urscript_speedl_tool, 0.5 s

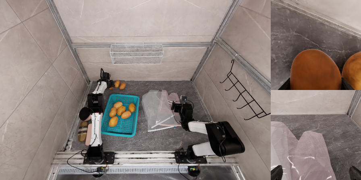R 357 757 504, 13 32 94, 99 -5 -12, 92. L -270 839 772, -3 81 59, 93 -19 31, 62. Camera 879, 0 76 65, 100 1 0

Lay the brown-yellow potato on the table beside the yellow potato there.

speedl(in_tool([0.000, 0.000, 0.000, 0.00, 0.00, 0.00]), a=5) # right
rq_move(0) # right
speedl(in_tool([0.001, 0.001, -0.001, 0.00, 0.01, 0.00]), a=5) # left
rq_move(95) # left
